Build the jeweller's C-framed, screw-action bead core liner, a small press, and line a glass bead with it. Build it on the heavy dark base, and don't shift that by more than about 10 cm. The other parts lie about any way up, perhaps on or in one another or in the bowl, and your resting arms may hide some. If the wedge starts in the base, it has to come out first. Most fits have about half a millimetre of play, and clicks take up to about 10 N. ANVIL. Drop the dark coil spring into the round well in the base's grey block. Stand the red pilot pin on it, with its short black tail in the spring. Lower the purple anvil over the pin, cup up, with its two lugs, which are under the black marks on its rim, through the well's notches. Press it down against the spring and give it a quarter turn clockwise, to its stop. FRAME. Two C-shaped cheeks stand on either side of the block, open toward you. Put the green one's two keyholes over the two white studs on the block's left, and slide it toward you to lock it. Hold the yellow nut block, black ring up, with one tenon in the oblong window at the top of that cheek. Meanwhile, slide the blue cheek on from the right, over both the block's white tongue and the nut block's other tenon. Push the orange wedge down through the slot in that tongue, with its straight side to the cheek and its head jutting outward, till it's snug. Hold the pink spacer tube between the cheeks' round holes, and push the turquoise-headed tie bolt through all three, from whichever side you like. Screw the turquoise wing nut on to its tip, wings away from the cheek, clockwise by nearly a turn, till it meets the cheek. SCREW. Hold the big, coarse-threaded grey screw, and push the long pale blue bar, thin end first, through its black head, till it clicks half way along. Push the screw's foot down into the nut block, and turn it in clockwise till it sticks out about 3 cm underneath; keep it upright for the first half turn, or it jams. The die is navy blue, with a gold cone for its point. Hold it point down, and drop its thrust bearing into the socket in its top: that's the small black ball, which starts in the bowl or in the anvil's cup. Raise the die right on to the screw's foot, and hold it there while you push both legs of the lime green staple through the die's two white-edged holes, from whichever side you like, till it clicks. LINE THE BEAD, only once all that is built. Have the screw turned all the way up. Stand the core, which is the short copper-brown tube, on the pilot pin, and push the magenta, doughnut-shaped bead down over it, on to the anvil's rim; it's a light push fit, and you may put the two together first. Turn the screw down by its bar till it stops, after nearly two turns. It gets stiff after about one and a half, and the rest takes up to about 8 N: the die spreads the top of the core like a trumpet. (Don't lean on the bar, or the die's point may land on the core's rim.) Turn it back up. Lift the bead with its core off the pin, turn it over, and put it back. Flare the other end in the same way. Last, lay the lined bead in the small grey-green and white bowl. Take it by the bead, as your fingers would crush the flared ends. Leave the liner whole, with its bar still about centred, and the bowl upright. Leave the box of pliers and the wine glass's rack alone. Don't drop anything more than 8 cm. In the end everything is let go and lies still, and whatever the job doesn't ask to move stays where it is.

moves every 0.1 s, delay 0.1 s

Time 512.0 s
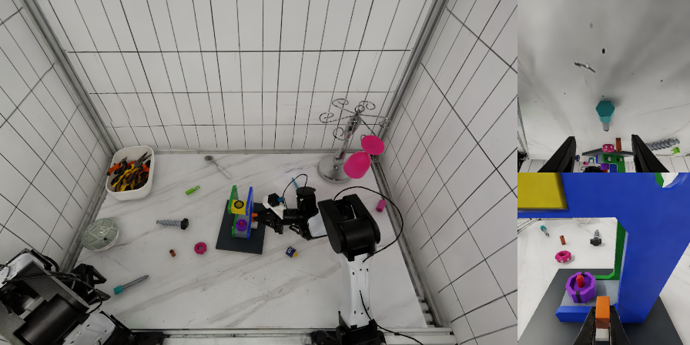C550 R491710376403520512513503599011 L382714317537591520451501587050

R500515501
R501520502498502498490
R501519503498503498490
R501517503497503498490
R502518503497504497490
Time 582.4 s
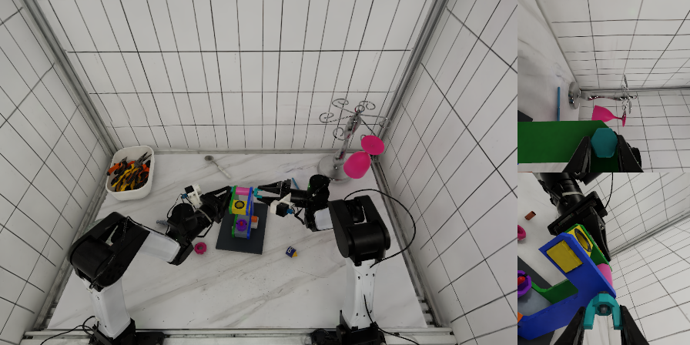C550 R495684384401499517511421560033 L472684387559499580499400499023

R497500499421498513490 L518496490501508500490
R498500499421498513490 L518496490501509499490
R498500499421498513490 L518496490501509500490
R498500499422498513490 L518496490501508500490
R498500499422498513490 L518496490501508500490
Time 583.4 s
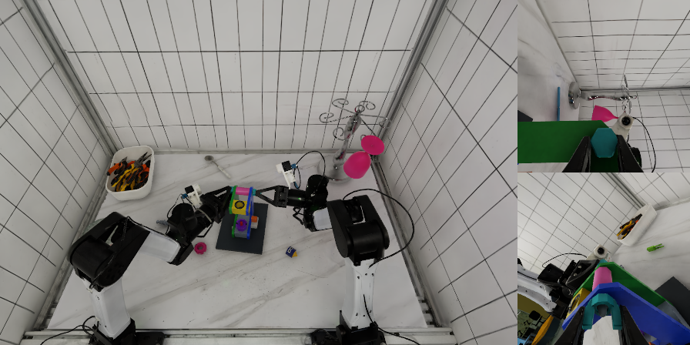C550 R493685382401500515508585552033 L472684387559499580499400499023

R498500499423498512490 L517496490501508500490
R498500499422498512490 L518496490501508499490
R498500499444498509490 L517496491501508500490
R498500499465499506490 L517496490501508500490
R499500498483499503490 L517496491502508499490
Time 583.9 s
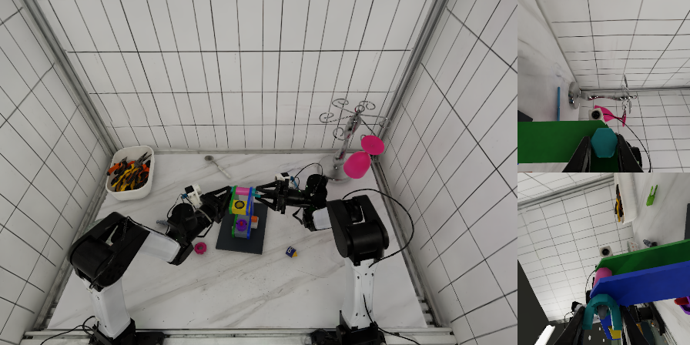C550 R493684382401499514494595470033 L472684387559499580499400499023

R499500498492499501490 L517496490501508499490
R499500498 L517496490501509500490
L517496490501509500490
L518496490501509499490
L518496490501508500490
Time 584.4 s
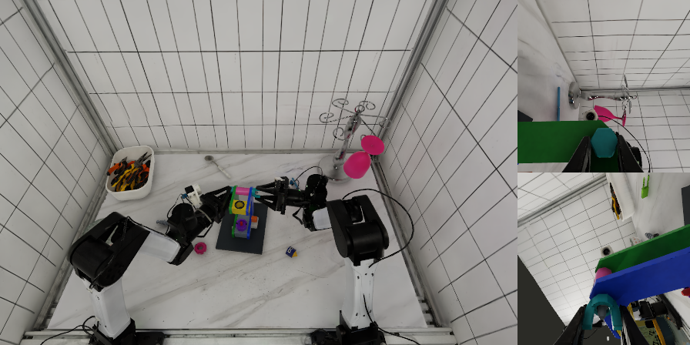C550 R493684382401499514493591459033 L472684387559499580499400499023

L517496490502508499490
R499500499501500500520 L517496490501508499490
R500500499501500500520 L517496490501509499490
R500500499501500500518 L517496491501508500490
L518496490501509500490
R503500501523501496500 L517496490501509500490
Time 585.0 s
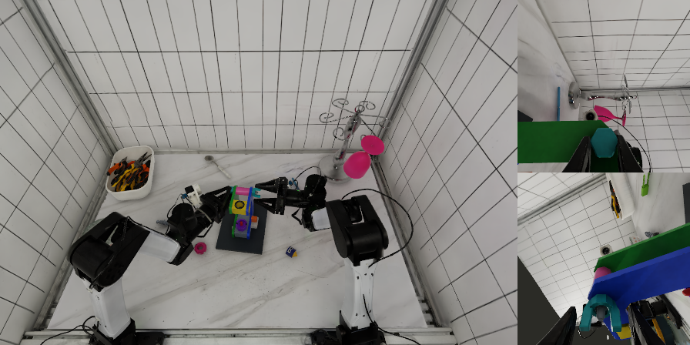C550 R492684382401499514493591459051 L472684387559499580499400499023

R503500501546501493500 L517496491501508499490
R503500501563502490500 L517496490501508499490
R503499501573502489500 L518496490501509500490
R503499501577502488500 L517496490501509500490
R502499501579502488500 L517496490501508499490
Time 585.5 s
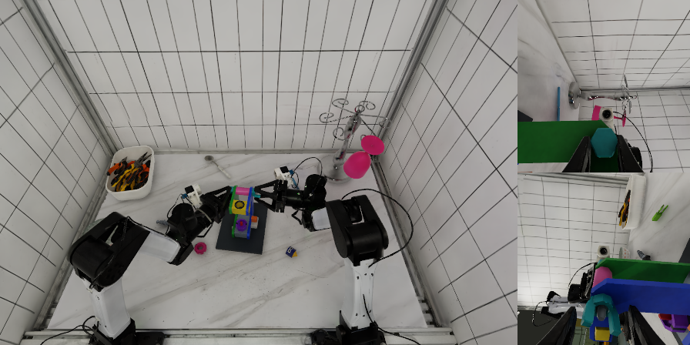C550 R492684382401500514502599515051 L472684387559499580499400499023

R503499501581502488500 L518496490501508499490
R503499501581502488500 L517496490501509500490
R503499501582502487500 L517496490502509500490
R503499501582502487500 L517496491501508499490
R503499501582502487500 L518496490501509500490
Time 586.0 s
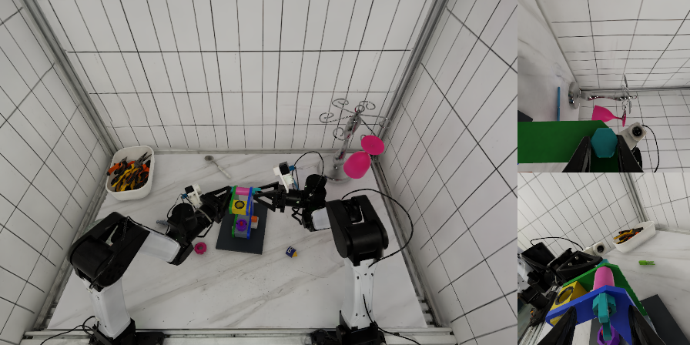C550 R492685383401500515513543589051 L472684387559499580499400499023

R503499501581502488500 L518496490501509500490
R503499501580502488500 L517496490501508499490
R503499501580502488500 L517496490501508499490
R503500501580502488500 L518496490501509500490
R503500501580502488500 L517496491501508500490
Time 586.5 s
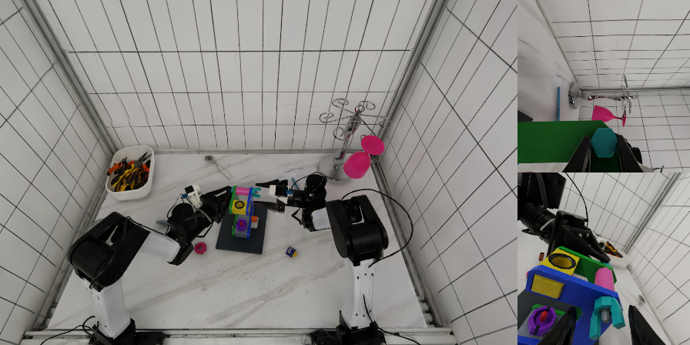C550 R492685384401500516514448584051 L472684387559499580499400499023

R503500501558502491500 L518496490501509499490
R502501501535501494500 L517496490501508499490
R502501501517501497500 L517496490502508499490
R503501501507501499500 L517496490501508500490
R503501501 L517496490501508500490
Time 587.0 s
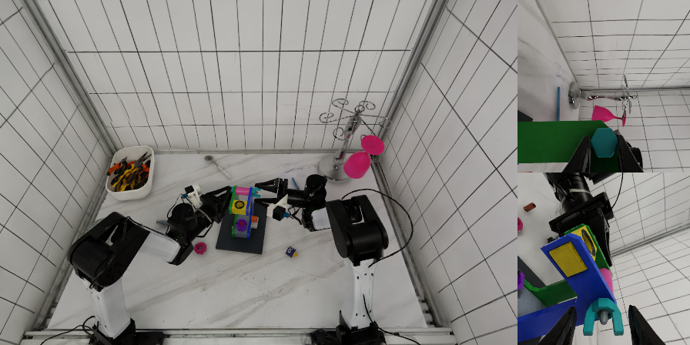C550 R492684384401499516508409541051 L472684387559499580499400499023

R503501501 L517496490501508500490
R502501501 L517496491501508499490
R502501501 L517496490501508500490
L518496490502509499490
R501501500499500500460 L517496490501509499490
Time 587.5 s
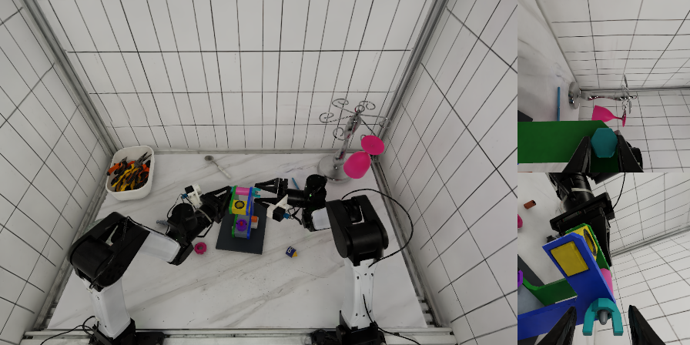C550 R492684384401499516508408539051 L472684387559499580499400499023

R500501500499500500460 L517496490501508499490
R500501500499500500467 L517496490501508500490
R500501500499500500468 L517496490501508500490
R500501500499500500468 L517496490501509499490
R500501500485500502490 L517496490501508499490
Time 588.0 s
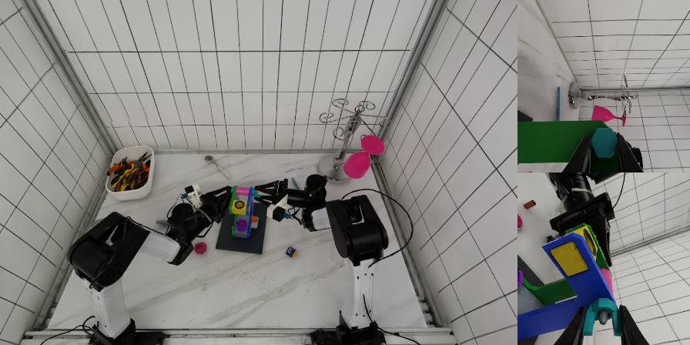C550 R492684384401499516508408539033 L472684387559499580499400499023

R500501500471499504490 L518496490501509500490
R500501500460499506490 L517496490502509499490
R500501500454499507490 L517496490501508499490
R500501500451499507490 L517496490501508499490
R500502500450499507490 L517496491501508499490
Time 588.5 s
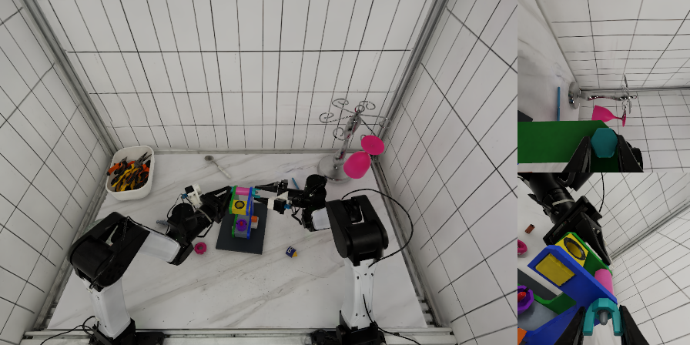C550 R492684384401499516512427568033 L472684387559499580499400499023

R500502499448499508490 L517496490502508499490
R500500500500500500490 L517496490502509499490
R500500500500500500490 L517496490501508499490
R500500500504500499490 L517496490501508499490
L517496490502508500490
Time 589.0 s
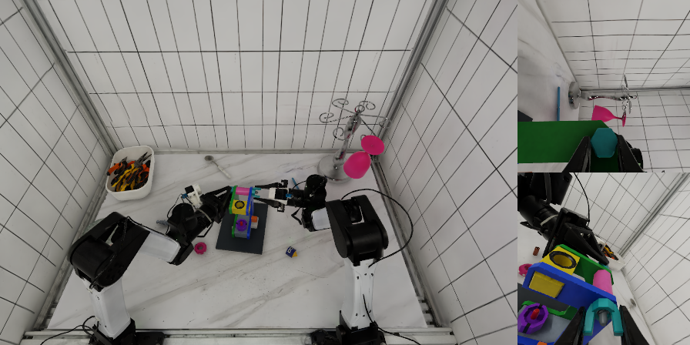C550 R492684384401499516514447583033 L472684387559499580499400499023

L517496490502508500490
R498501499500500500524 L507497496501504500490
R497501498501499500524 L497499502500499500490
R512502497500500500521 L498499501500499500524
R528502495 L499499501500499500524
R539507496495506498500 L489500489500500501520
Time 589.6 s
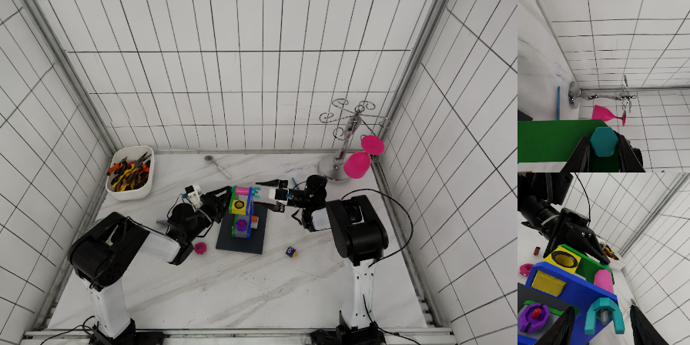C550 R493685383401499516514447584055 L472684387560499580499400499035

R543508499492512498500 L476501480
R534505499491514497487 L465503474501502505500
R524503502492515497487 L456497480505503507500
R517502505493514497493 L457493490507502507500
R518506507492516497500 L456498491508505510522
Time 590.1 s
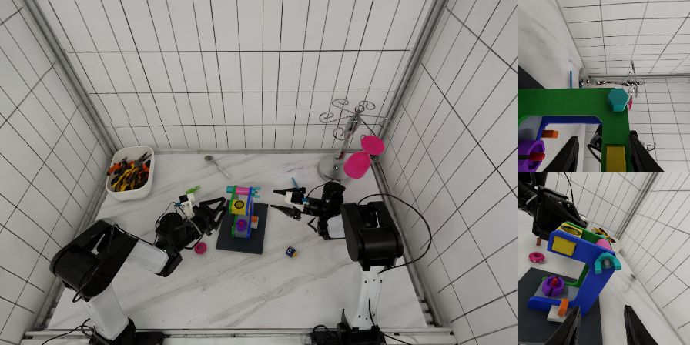C550 R507690382405505529525459588043 L466688376567505574505400502045

R520509509490518497500 L458504489507509513522
R518506508492516497500 L464506491505508512511
R519506509491517496500 L467509490505510515500
R522508509490519496500 L468513488505513517500
R525511509488522496500 L467517488504515520500
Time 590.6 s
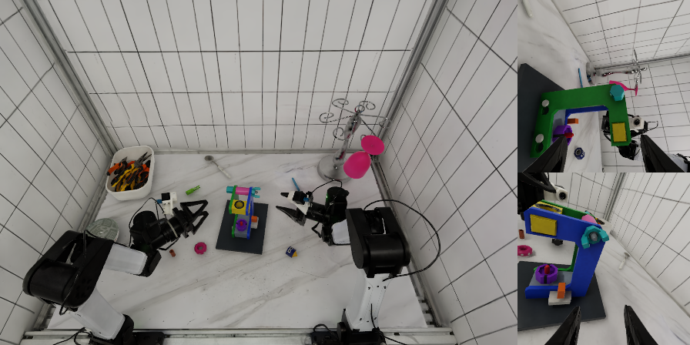C550 R513695383412514545540470587043 L453688372576509565518402492066

R527513509486523496500 L468518491504515521500
R527514510485524496500 L477517493504517521500
R528513510485524496500 L480515495504517521500
R529514510484524496500 L480517496503517522500
R530515509484525496500 L480519495502516522500
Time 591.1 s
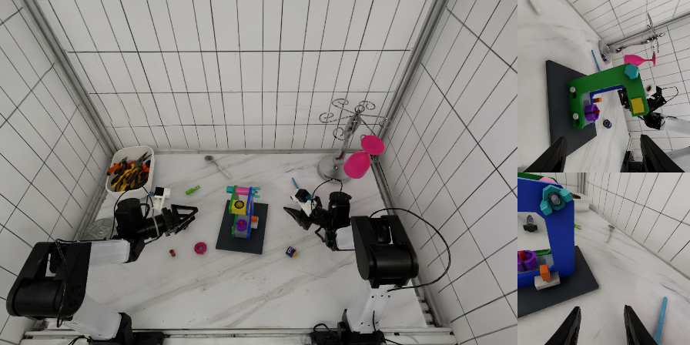C550 R521702385427529562560483578043 L444692369585523547536409479066

R530516508484525496500 L481519494502516523500
R530516507484525496500 L482524492500516523500
R530516507484524496500 L483528491498516523500
R529515506484524496500 L483528490498516523500
R529512507484524496500 L482526490499516524500
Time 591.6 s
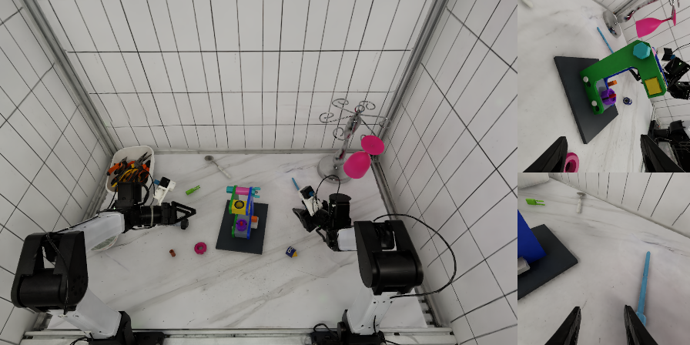C550 R531710386449548571580496560043 L442694370587540529549422461066

R529509510486524495500 L481525491499516526500
R529505512487524495500 L481524491499516526500
R528506511487524495500 L481524491499516527500
R519502508491517497500 L482524490499517527500
R511499505495510498500 L482522491499517527500
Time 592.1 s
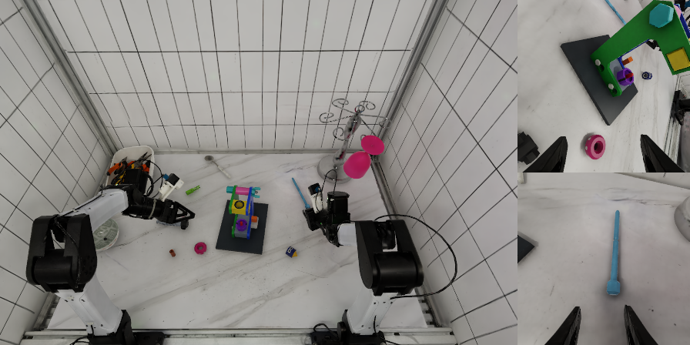C550 R541717387472565571593501536043 L439698371580559514555438444066

R504497503498505499500 L481521492499517527500
R501494505 L480521493499517528500
R499492507 L480520493499517528500
R498490508503500499500 L479520493499517528500
R498491507503500499500 L478519494499517528500
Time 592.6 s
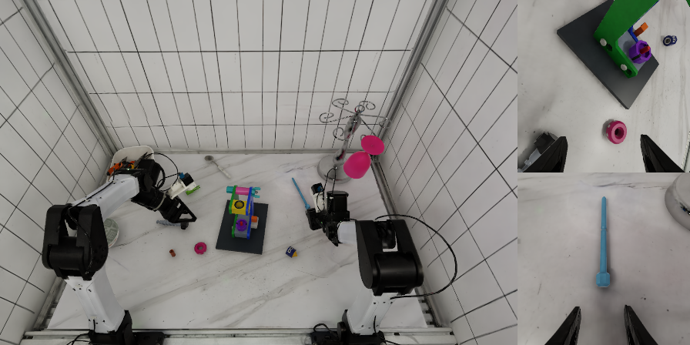C550 R543718387478569569596502529043 L439702372564577502553457427066

R498493504 L477518494499516528500
R499496502 L476517495499516528500
R500497501 L475516495499516529500
R500496501 L474515497500517529500
R500496501 L473514497500517529500
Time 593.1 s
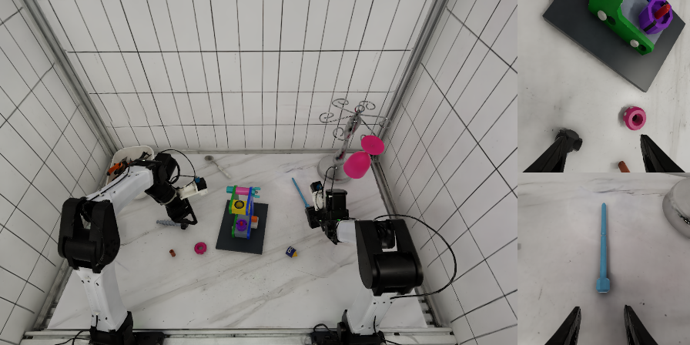C550 R543717388478568570596501529043 L439706373543590495543475413066

R500497501 L472514497500516529500
R500497501 L472513498500516529500
R500497501 L472512498500516529500
R500497501 L472511499501516529500
L471510500501516529500
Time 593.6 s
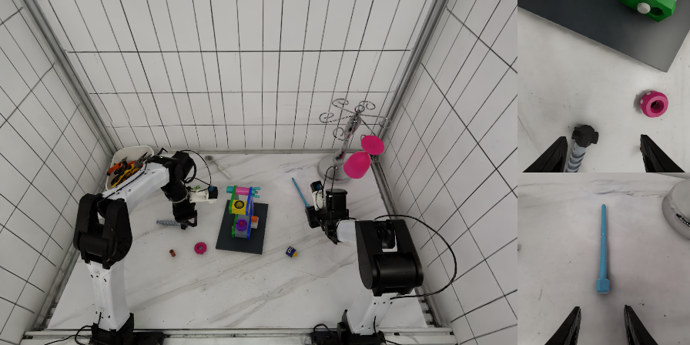C550 R543717388478568570596500529043 L439709374518598494526489404066

L470508501501516530500
L470507503502517530500
L470507503502517530500
L470506503502517530500
L470505505503516530500
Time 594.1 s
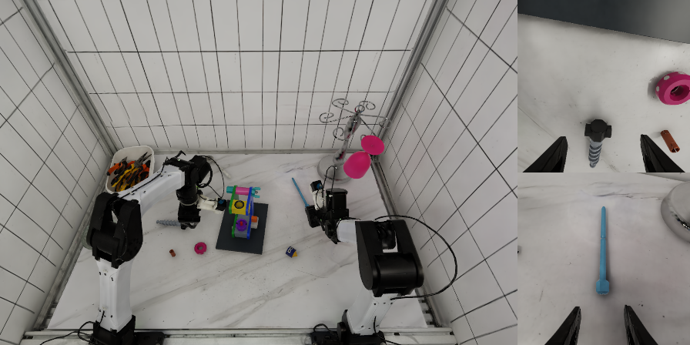C550 R543716388478568570596500529043 L438713375492600499503499400066

L471503505502511524500
L472501504501505518500
L473500502500501514500
L474500501499499512500
L476501500498499511500
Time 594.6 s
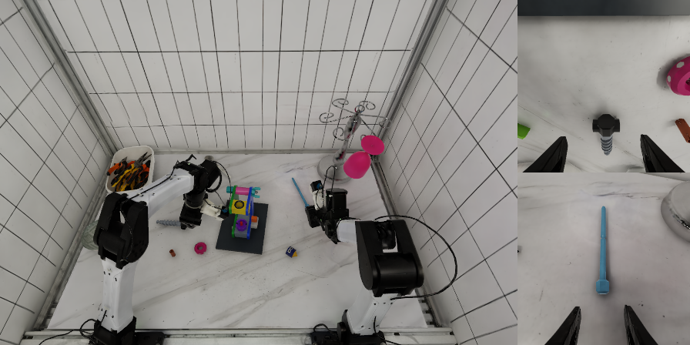C550 R543716388478568570596500529043 L437714376478597505490502401066

L476501499498498510500
L479500498498498509500
L483498499499498507500
L490497499499499504500
L496498499
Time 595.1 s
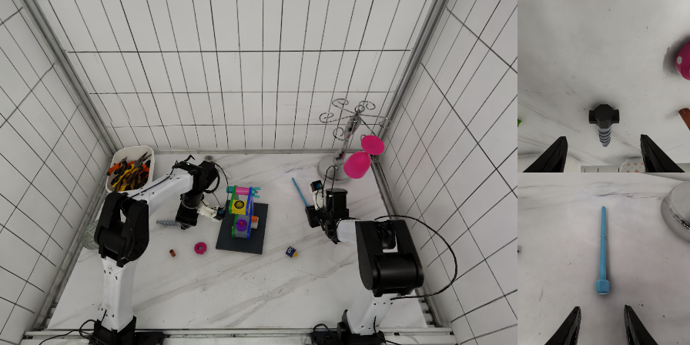C550 R543716388478568570596500529043 L432714376470595503490500400066

hold
hold
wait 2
L497508502
L493515503501500498500
L491520503
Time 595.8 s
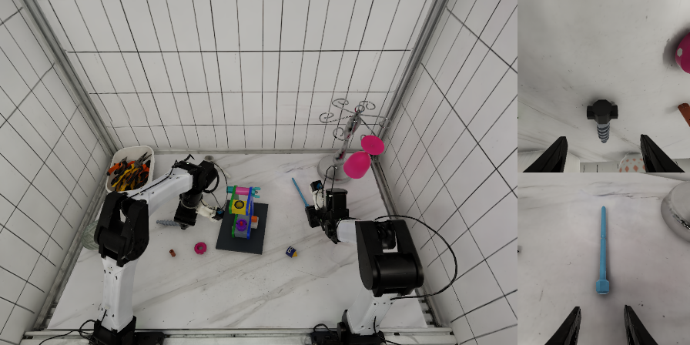C550 R543716388478568570596500529043 L430714377469595503491500400066

L493521502
L497517503
L500515503
L500516501
L499516500
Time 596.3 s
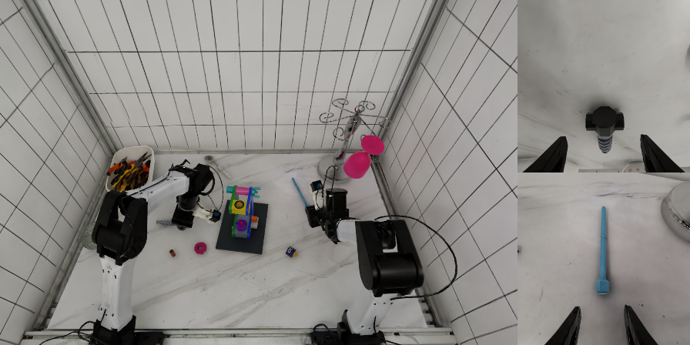C550 R543716388478568570596500529043 L427719377470595503491501400066

L499515500
L498515500
L499513500
L499510499
L500508498
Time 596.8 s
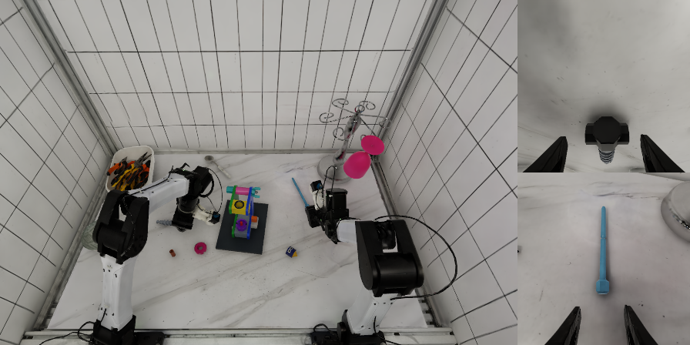C550 R543716388478568570596500529043 L426722378470595503491501400066

L501506498
L501506498
L501506498
L501505498
L501503499
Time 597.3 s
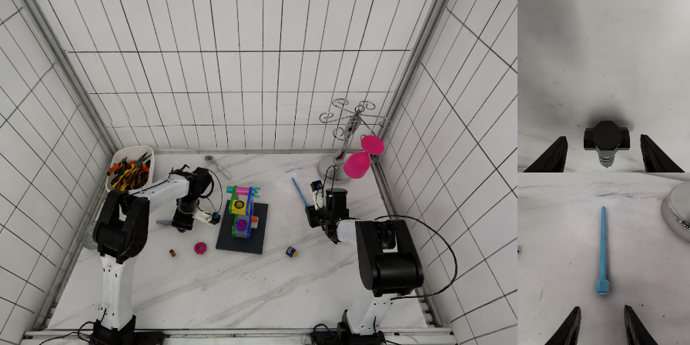C550 R543716388478568570596500529043 L426724378470595504491501400066

L501502499
hold
hold
L500499500500499499460
L500499500500499499460
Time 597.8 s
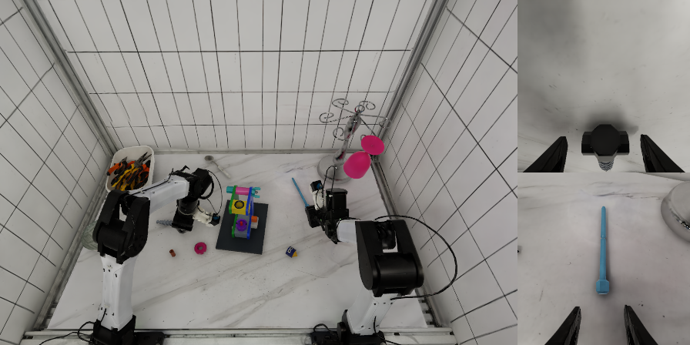C550 R543716388478568570596500529043 L426724377470595504491501400057

L500499500500499500460
L500499500500499500463
L500499500500499500463
L500499500500499500463
L500479500
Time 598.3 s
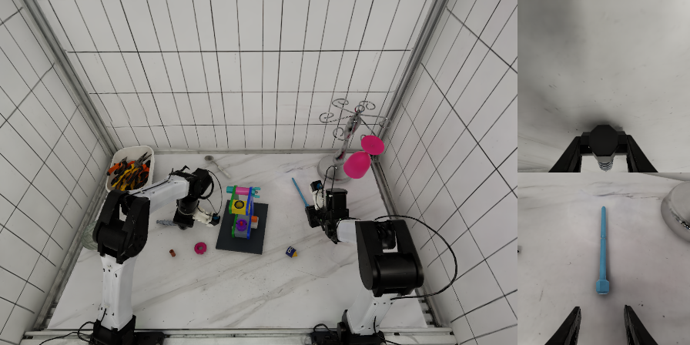C550 R543716388478568570596500529043 L426724377470595504491501400038

L500459500
L500460500
L499469500
L498479496
L498482498
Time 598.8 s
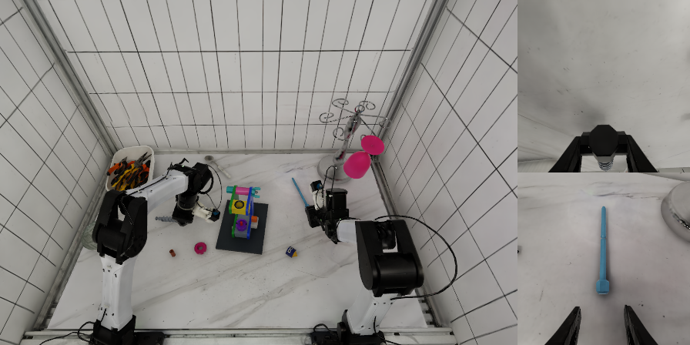C550 R543716388478568570596500529043 L426719378471596501491499400038

L499483501503500500490
L500483502504500499490
L500484503504500499490
L500487503504500499490
L500494502
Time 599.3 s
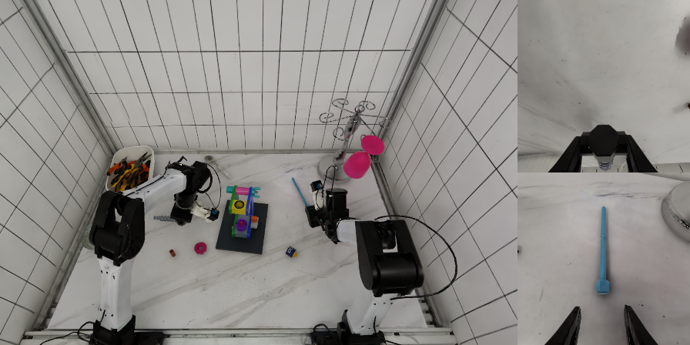C550 R543716388478568570596500529043 L426715377471596502491500400038

hold
L500502501
L500502501
L500502501
L500502501
L500502501
L500502501
L500502501
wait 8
L503484492504495497490
L507467484509489493490
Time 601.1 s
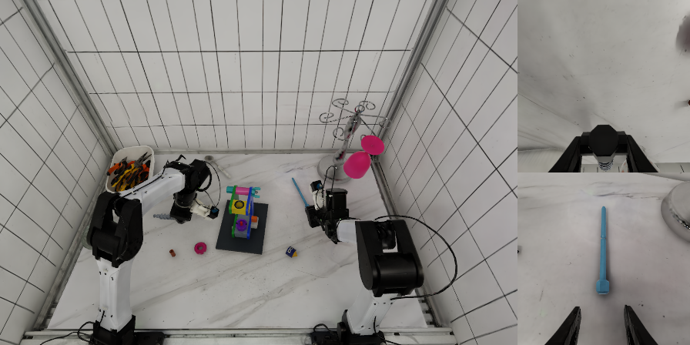C550 R543716388478568570596500529043 L426714378471596504492502400038

L509450477513485490490
L511436473516482487490
L513434472516482485490
L512441468514482485490
L511448466512481486490
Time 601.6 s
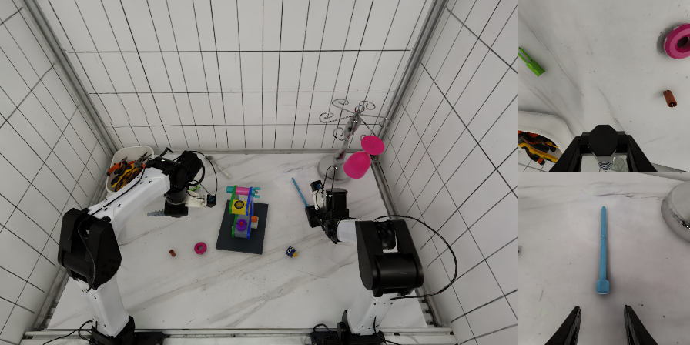C550 R543716388478568570596500529043 L429693372480596520511522403038

L511450466511481486490
L511449468512481486490
L510446469513481485490
L510441472514480485490
L509437474516480484490
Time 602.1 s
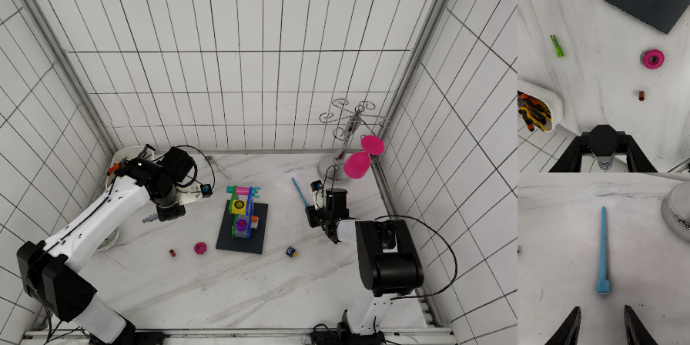C550 R543716388478568570596500529043 L433673361489594532535534413038

L508440475516479485490
L506445476516479486490
L508453481516478487490
L509459486516478487490
L511466492517478487490
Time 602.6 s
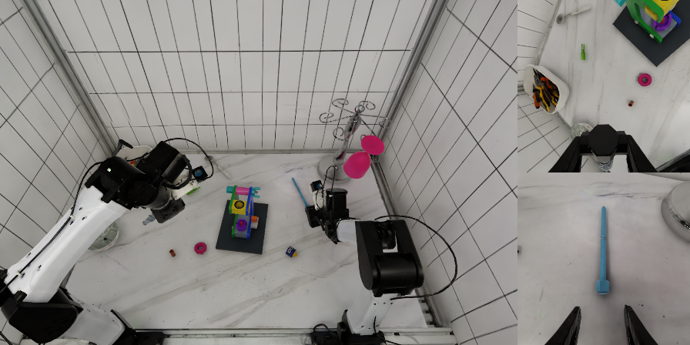C550 R543716388478568570596500529043 L439652353495587549559542431038

L512471497517477486490
L514476503518477486490
L516479507519477485490
L519485512520477485490
L524489517521477485490
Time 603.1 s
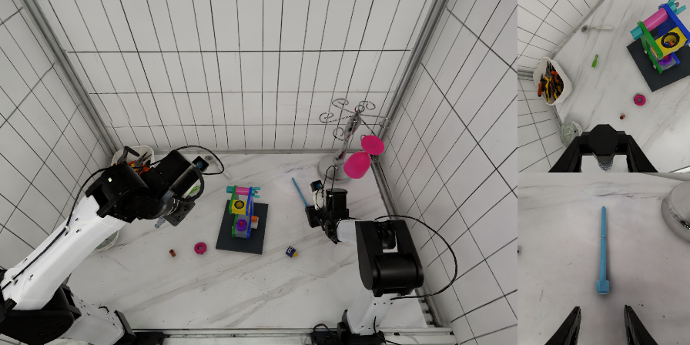C550 R543716388478568570596500529043 L445644350494578562578543454038

L527494521521477485490
L528499523521477485490
L529502525521477485490
L529502525522477484490
L530502525522477484490
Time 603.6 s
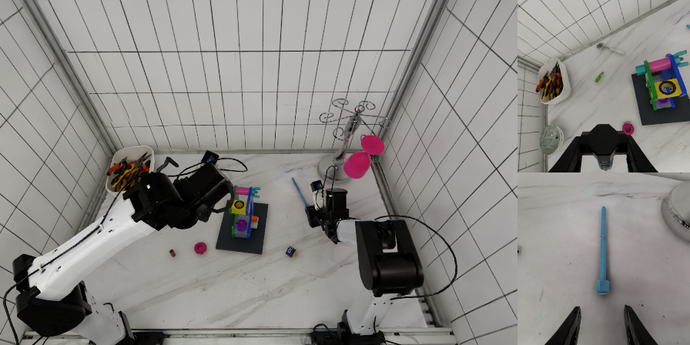C550 R543716388478568570596500529043 L456645356487565575591537483038

L529503524522477484490
L529502524523478484490
L529498523524478484490
L528494522525478483490
L526493520524479484490
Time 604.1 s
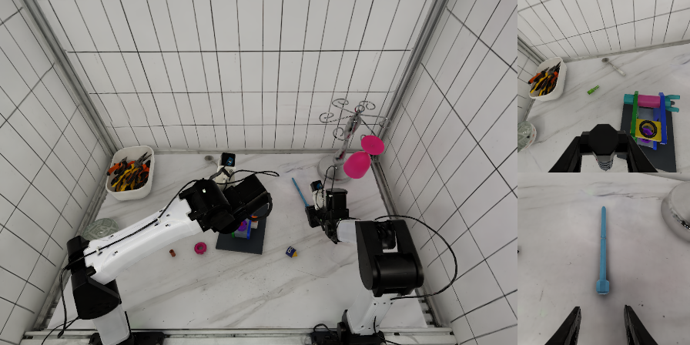C550 R543716388478568570596500529043 L469651364476552582596524513038

L515493514518484489490
L509494510516486492490
L506494508514488494490
L507495507513489495490
L507498506511491497490
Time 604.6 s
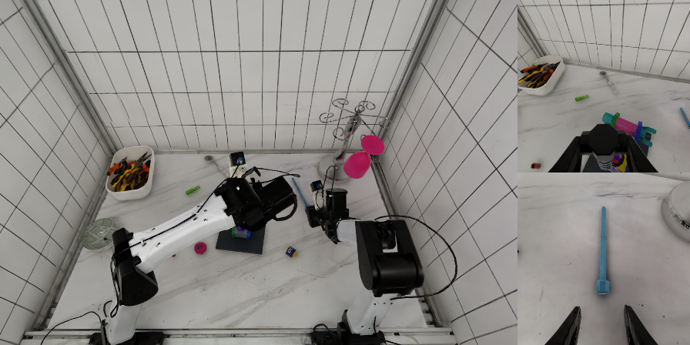C550 R543716388478568570596500529043 L477652370467542585594505534038

L503498503509493499490
L499498501507496501490
L497499500506497502490
L497501500505499503490
L498504500504499503490
